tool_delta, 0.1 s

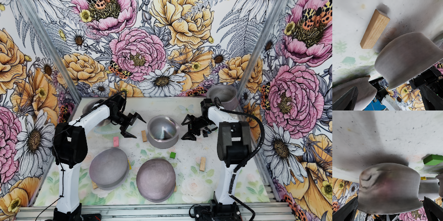R 101 761 520, -68 73 5, -7 0 -100, 93. L -143 748 521, 72 69 -6, 52 -49 70, 93. Camera 862, 0 75 66, 100 0 0

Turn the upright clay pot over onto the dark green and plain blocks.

R500500501500499500500 L511504510492487448501
